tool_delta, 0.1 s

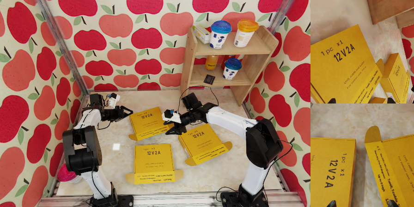R 53 724 442, -80 59 -9, -12 0 99, 54. L -155 725 538, 76 50 42, 62 -75 -22, 49. Camera 888, -1 77 64, 100 1 0

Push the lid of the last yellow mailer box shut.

done
